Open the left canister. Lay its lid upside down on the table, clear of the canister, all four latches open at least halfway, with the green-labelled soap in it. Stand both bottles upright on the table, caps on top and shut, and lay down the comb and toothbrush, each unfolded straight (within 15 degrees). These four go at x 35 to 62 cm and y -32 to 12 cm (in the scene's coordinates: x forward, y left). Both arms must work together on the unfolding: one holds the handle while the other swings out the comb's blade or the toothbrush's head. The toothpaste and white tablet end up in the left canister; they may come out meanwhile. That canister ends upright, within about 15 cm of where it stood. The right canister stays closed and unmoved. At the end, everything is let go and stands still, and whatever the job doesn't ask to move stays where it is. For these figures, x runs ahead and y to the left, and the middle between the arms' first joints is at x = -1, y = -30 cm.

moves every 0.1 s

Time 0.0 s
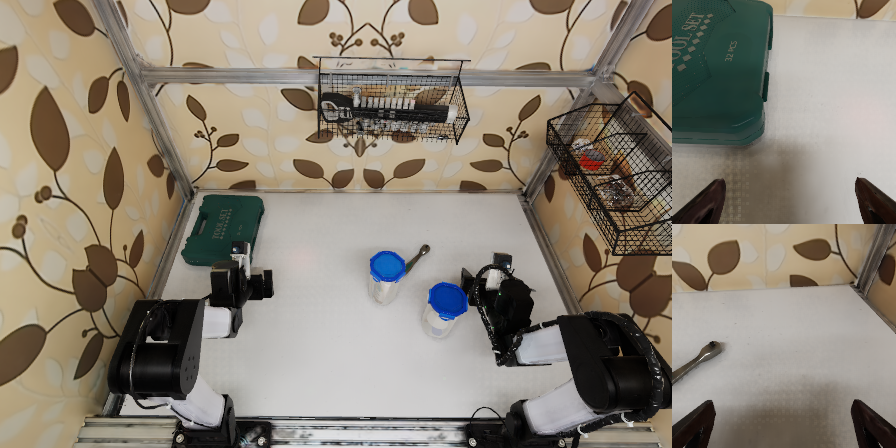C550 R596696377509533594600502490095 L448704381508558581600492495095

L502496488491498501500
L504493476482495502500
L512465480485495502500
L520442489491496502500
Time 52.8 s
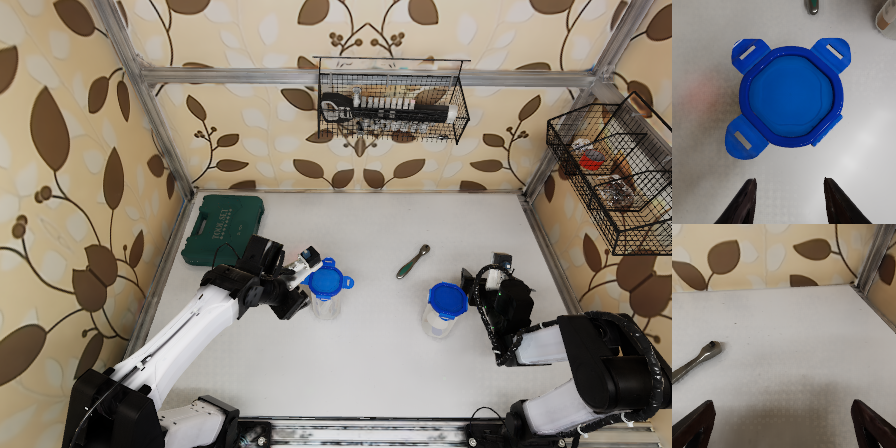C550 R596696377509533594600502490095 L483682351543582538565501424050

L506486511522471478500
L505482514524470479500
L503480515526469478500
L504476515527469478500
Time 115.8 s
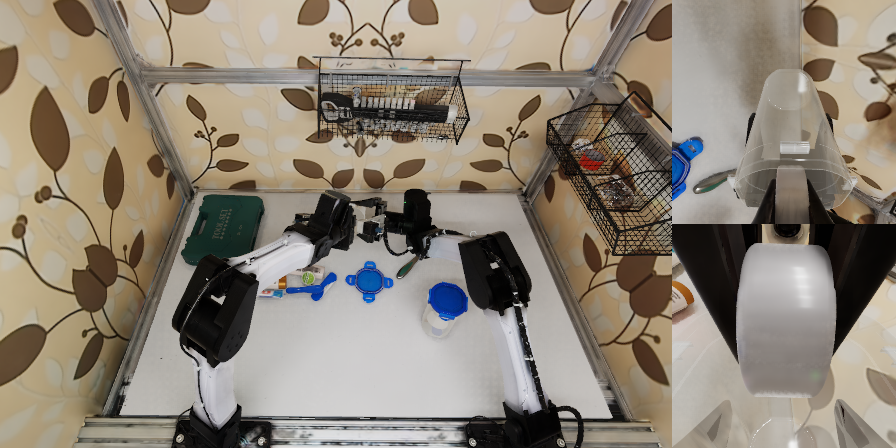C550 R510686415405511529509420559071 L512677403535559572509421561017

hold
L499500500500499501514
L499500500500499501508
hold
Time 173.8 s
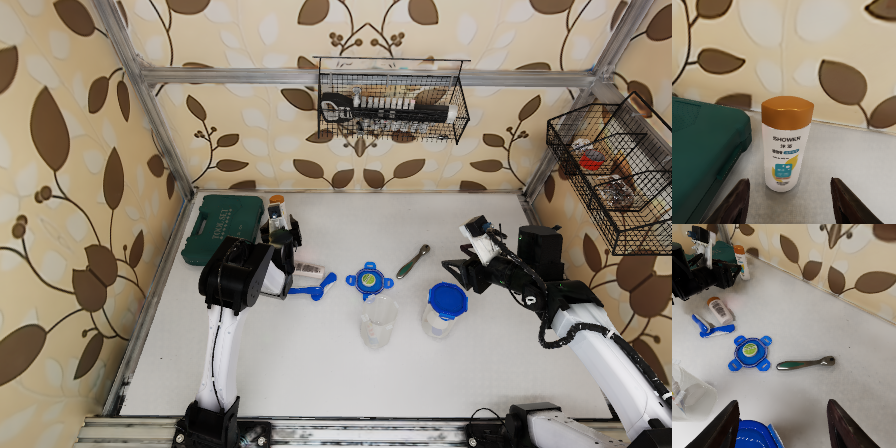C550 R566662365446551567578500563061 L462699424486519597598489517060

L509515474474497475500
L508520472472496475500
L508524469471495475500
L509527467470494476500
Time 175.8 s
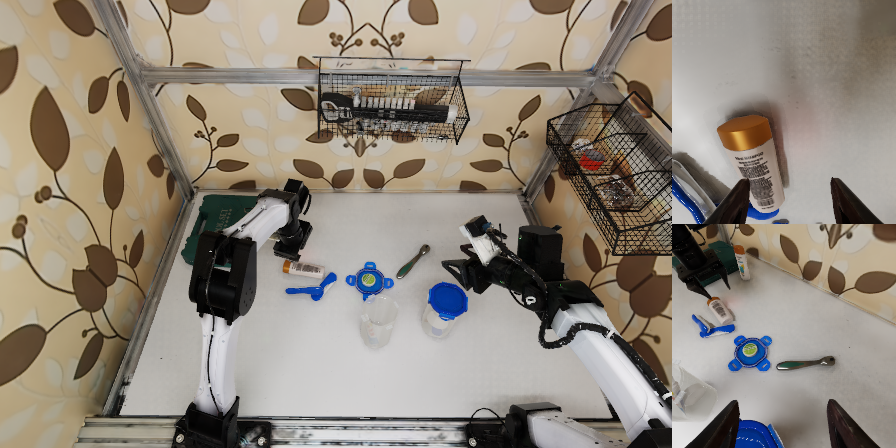C550 R566662365446551567578500563061 L477705398509598516532482593060

L503510471473485496500
L501509474478489498500
L497508474482492500500
L496505478486495501500
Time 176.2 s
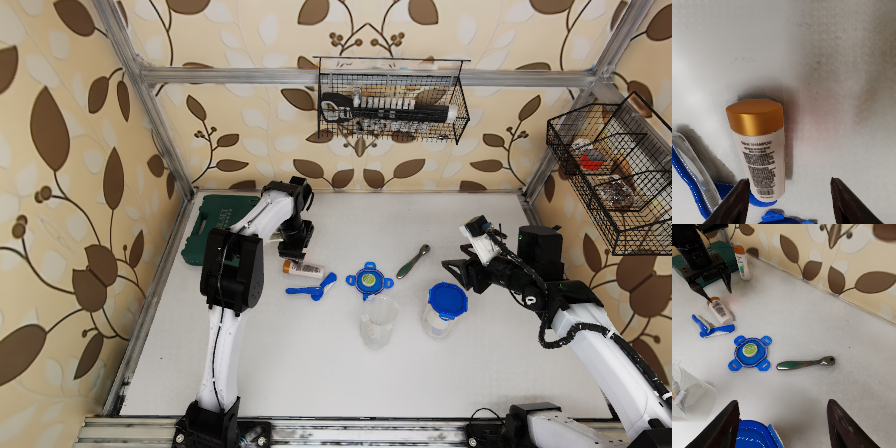C550 R566662365446551567578500563061 L479706396511599505523493597060

L495505480488496501500
L494505481489497501500
L494506482490497501500
L494506483490498501500
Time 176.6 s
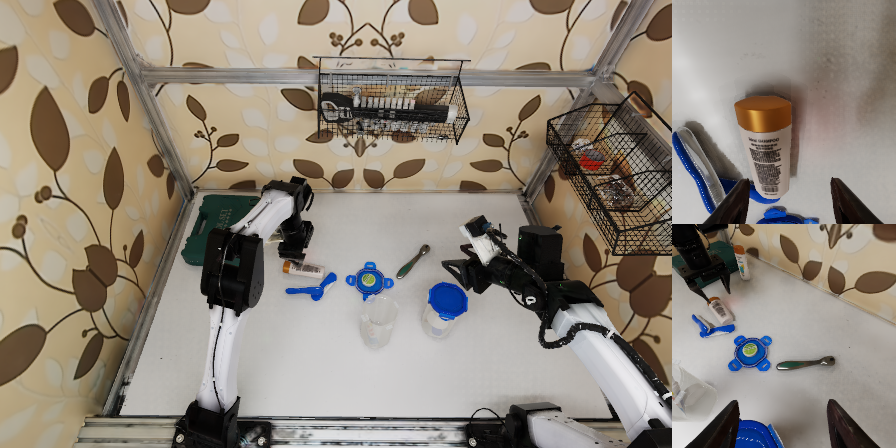C550 R566662365446551567578500563061 L479706395511599502522495597060

L494505485491498501500
L495504487493499501500
L497501491496499501500
L499499494
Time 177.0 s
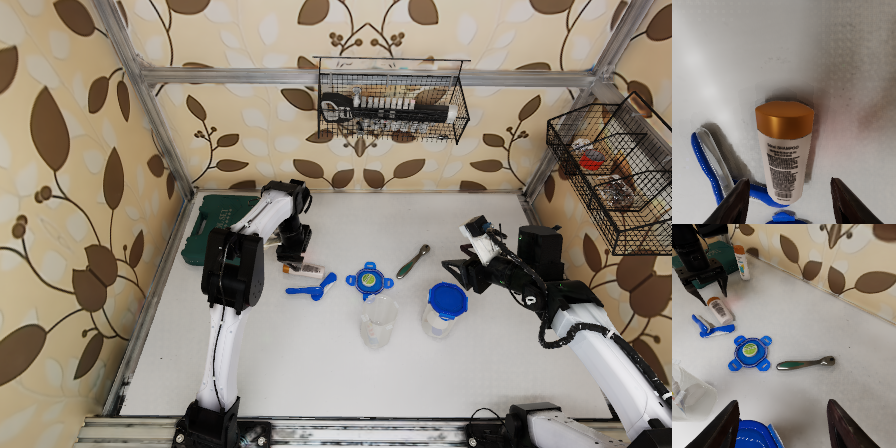C550 R566662365446551567578500563061 L478707392511599496520502598060

L500500497
hold
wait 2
L501505500
L502510503502500500500
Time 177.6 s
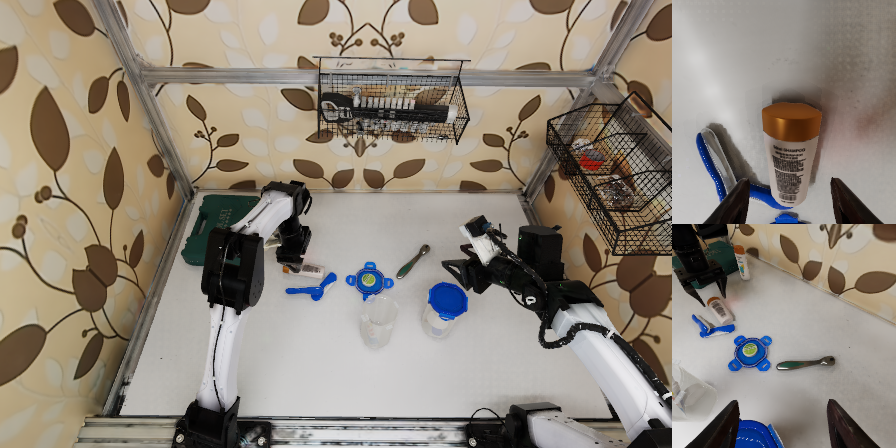C550 R566662365446551567578500563061 L478708391510599495520503598060

L503514503
L504516504
L504514504503499499500
L504511506503499499500
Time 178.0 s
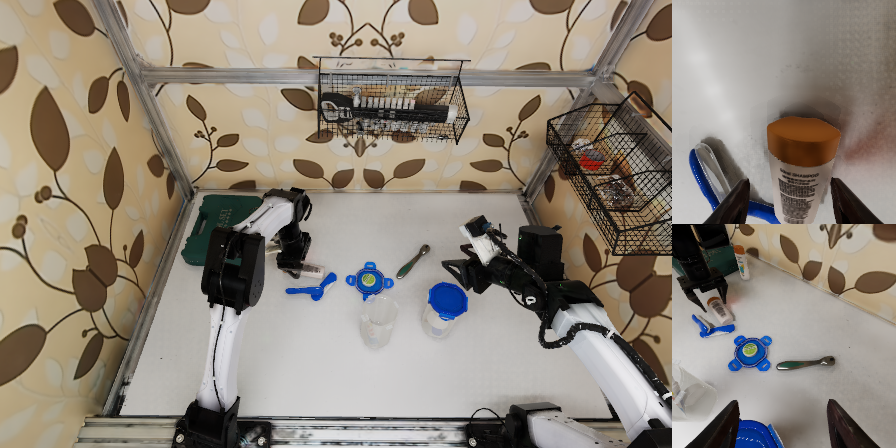C550 R566662365446551567578500563061 L477713390510599494519504598060

L504508507503500499500
L504508506
L503510504
L502512503
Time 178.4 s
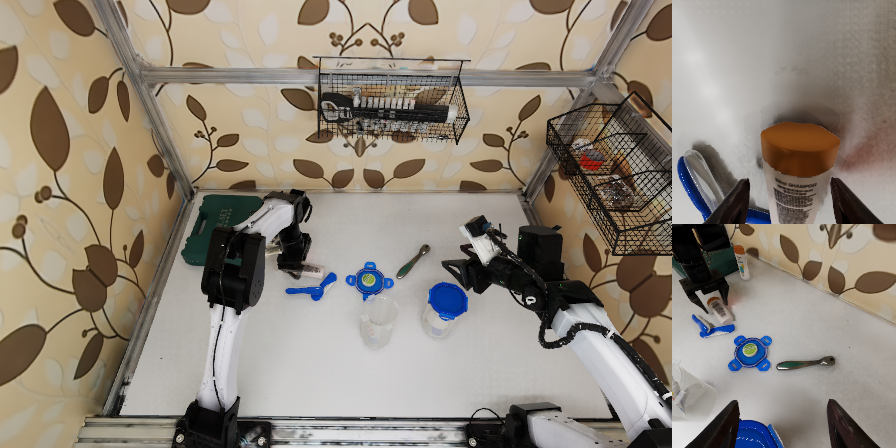C550 R566662365446551567578500563061 L478715390510599495519503598060

L502511503
L502511504
L502509503
L502507504
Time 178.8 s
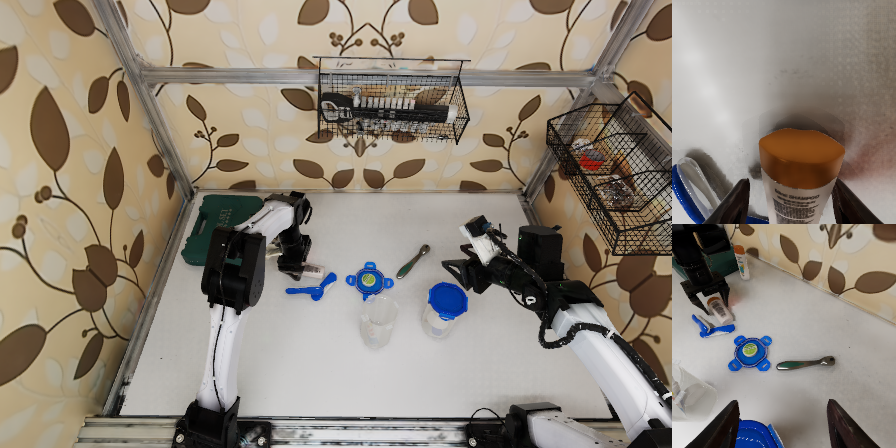C550 R566662365446551567578500563061 L478716390511599496519502598060

L502506503
L502506503
L502506502
L502506502
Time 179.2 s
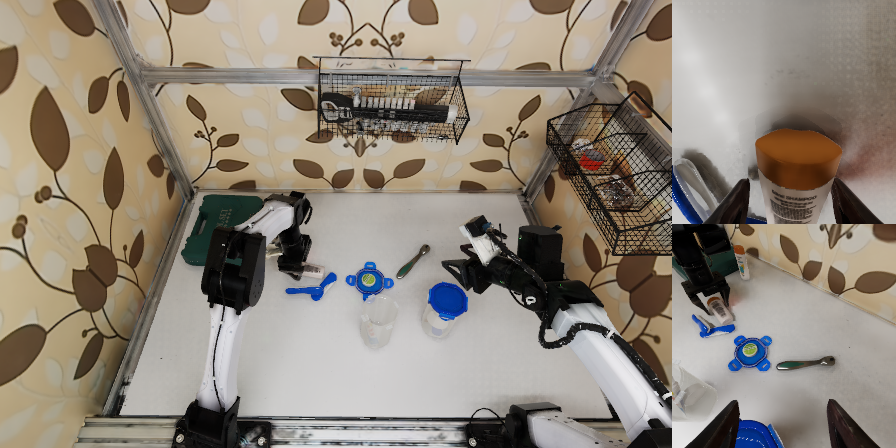C550 R566662365446551567578500563061 L478716391511599496519502598060

L501505502
L501504501
L501502501
hold
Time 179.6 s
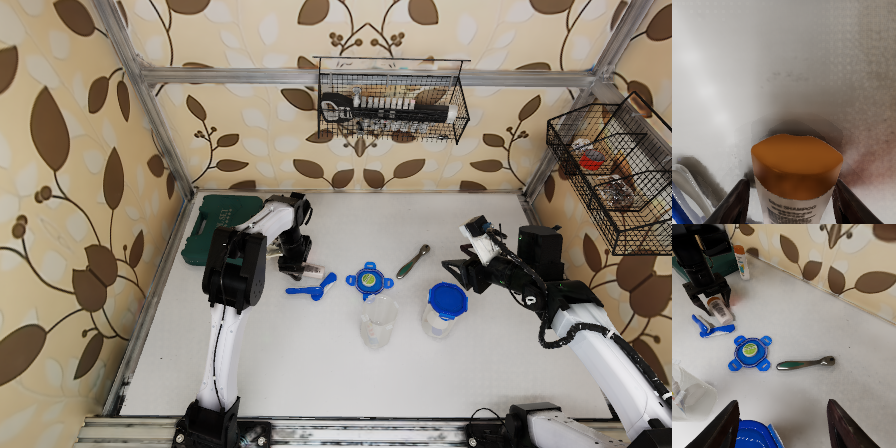C550 R566662365446551567578500563061 L478717391511599496519502598060

L500501500500500500491
L500501501500500500491
L500501500499500500482
L500500499499500501482
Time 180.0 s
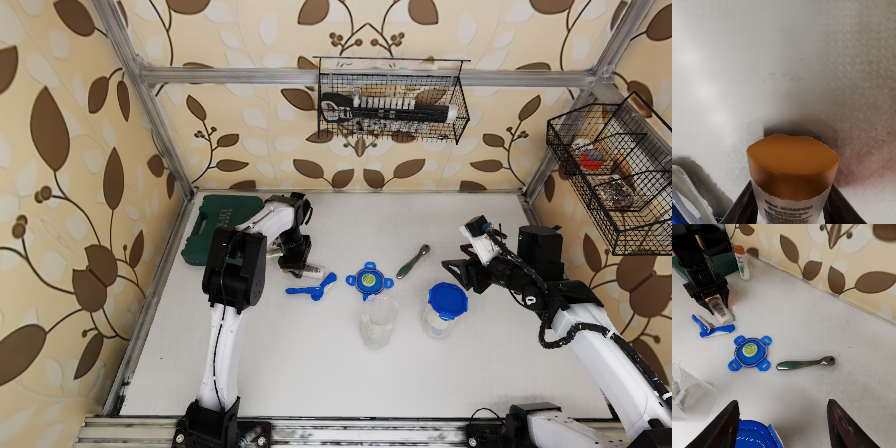C550 R566662365446551567578500563061 L478718391511599497519501598044

L500500499499500501482
L500500499499500501482
L500500498499500500482
L500500498499500500491
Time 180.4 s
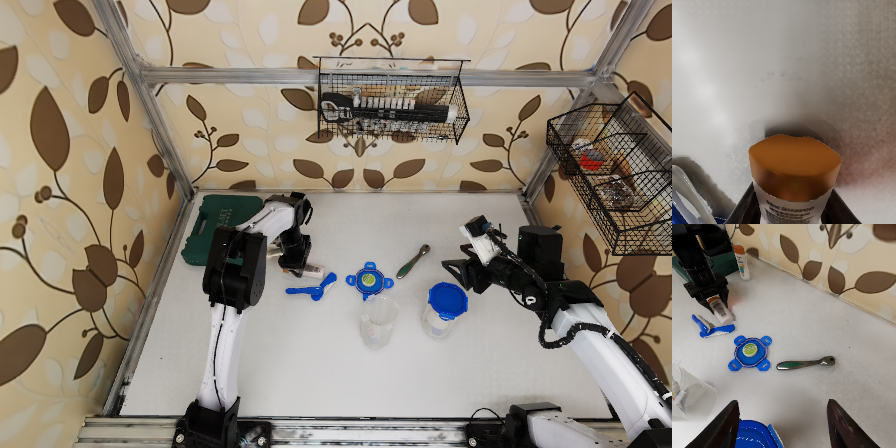C550 R566662365446551567578500563061 L478718391511599497519501598041

L500500498499500500491
L500500498499500500491
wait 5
L497489494497501502490
L494477490496501504490
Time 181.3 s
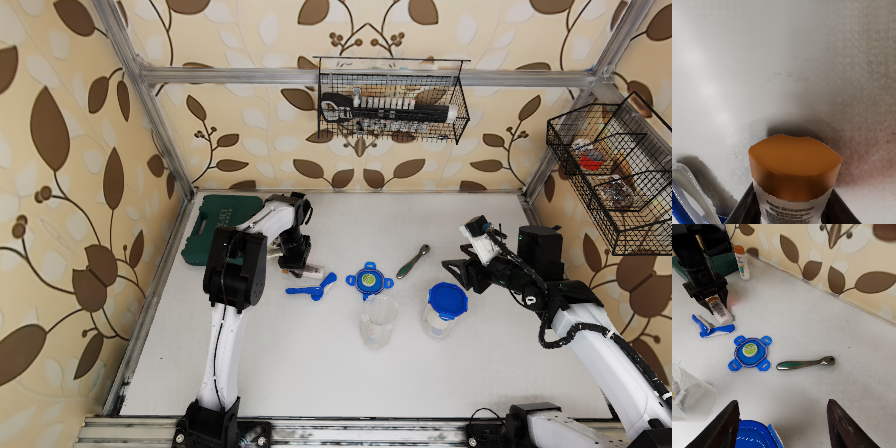C550 R566662365446551567578500563061 L478717391511599495519503598041

L493460504504504505490
L494445521514507505490
L493439532524512507490
L492435534530516509490
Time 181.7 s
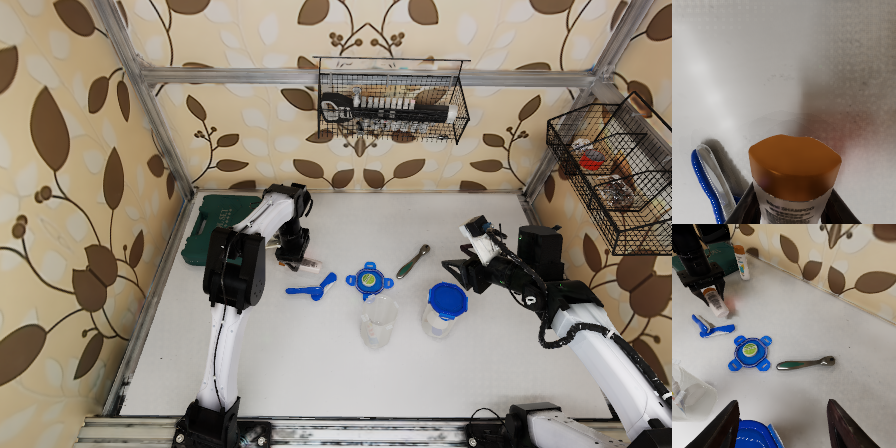C550 R566662365446551567578500563061 L476709392505600498524501597041

L490434534533517511490
L488436538536517512490
L484449537535516515490
L481459535533514518490
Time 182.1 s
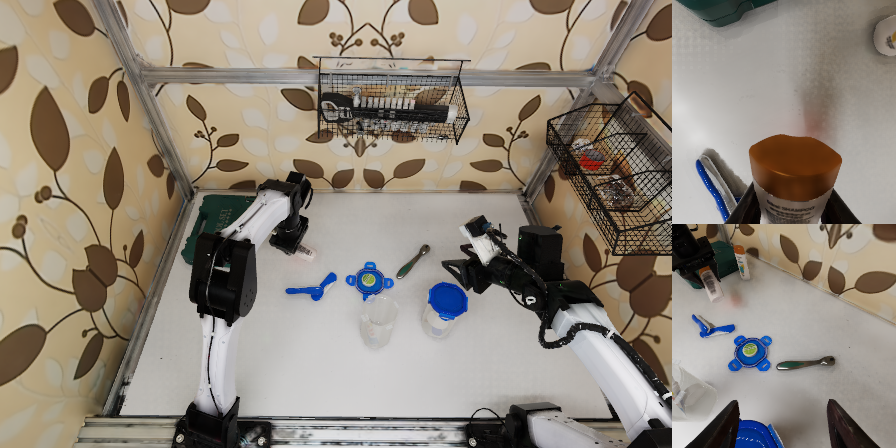C550 R566662365446551567578500563061 L472698397495598520540483590041

L485464534532514520490
L490463536533513521490
L493459537534513522490
L494455538535512522490
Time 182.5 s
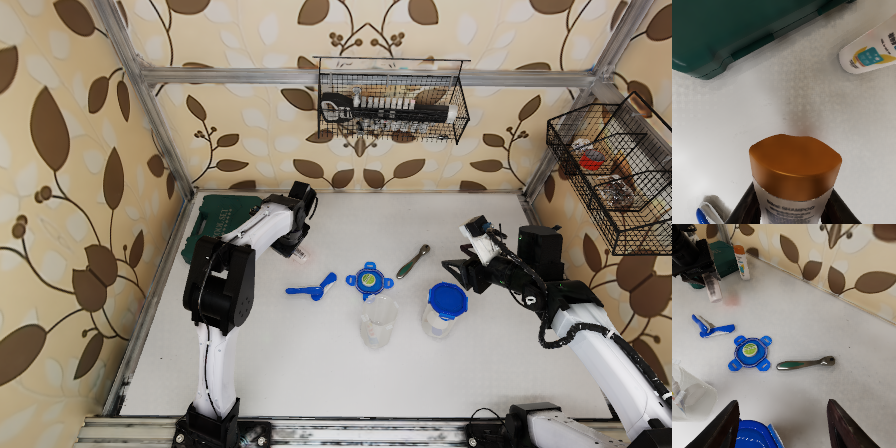C550 R566662365446551567578500563061 L469699400481591537556479580041

L493452539536512522490
L492450539536511522490
L492448538537510522490
L492446537537510521490
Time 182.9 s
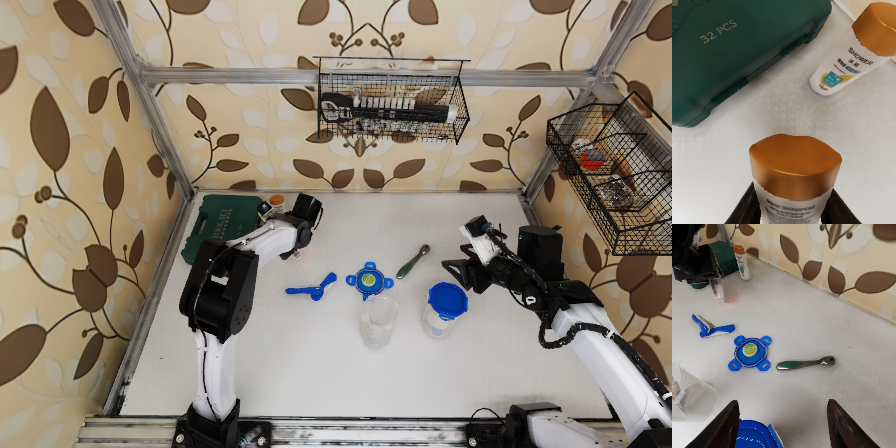C550 R566662365446551567578500563061 L467699405470577556572480567041

L493444535538510521490
L494441534539510521490
L495437532539509521490
L496434529540509520490
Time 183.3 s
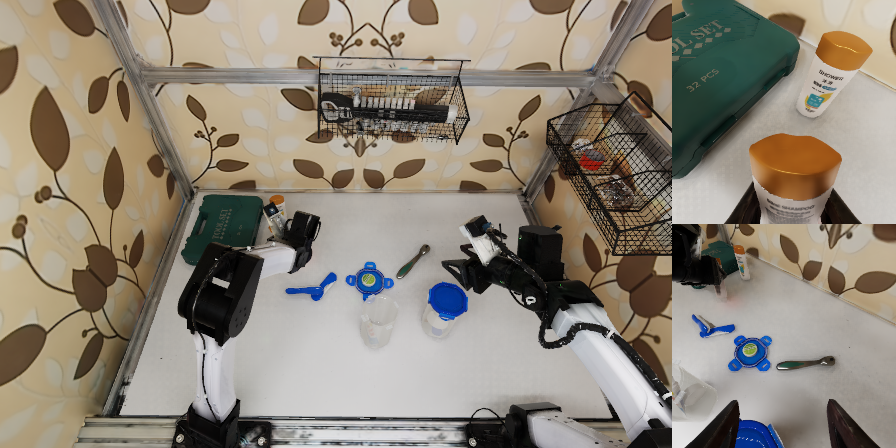C550 R566662365446551567578500563061 L464700409465558574585486551041

L495433525540508520490
L493437521539507520490
L487456521534504521490
L482477521528500521490
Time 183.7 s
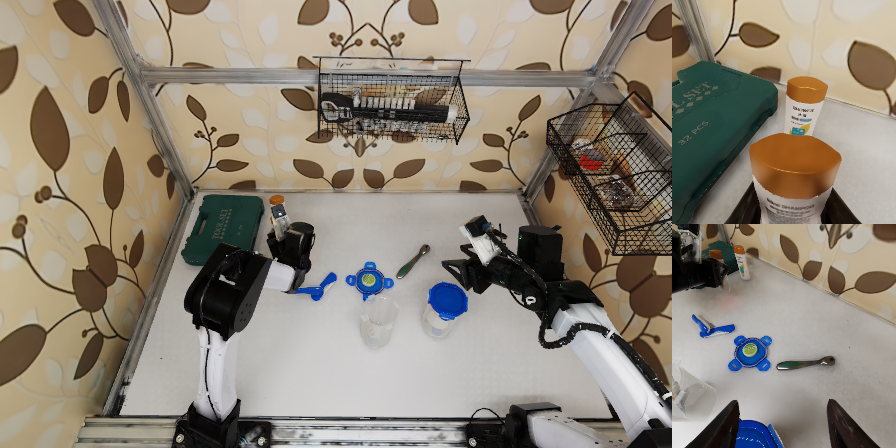C550 R566662365446551567578500563061 L464696413466536587592493539041

L482489517522498517490
L480489513518497512490
L484478508516497507490
L487478505512497504490
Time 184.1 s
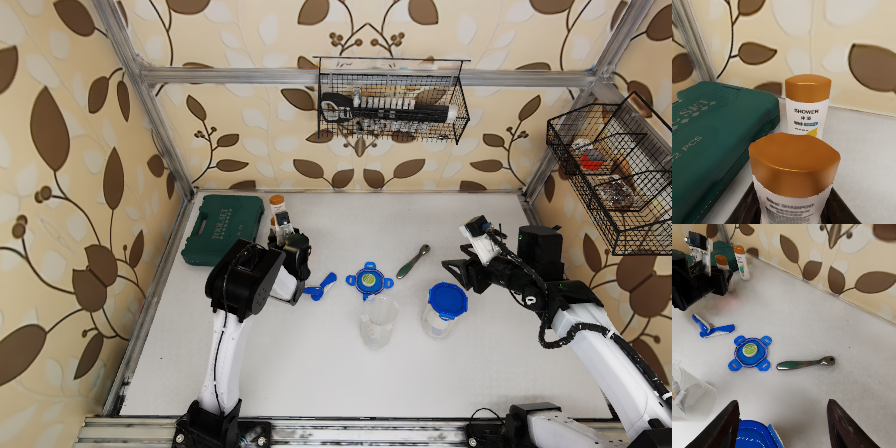C550 R566662365446551567578500563061 L461701417464521591593503537041

L489479503509497502490
L490479502508497500490
L490479502508497499490
L490479502509497499490
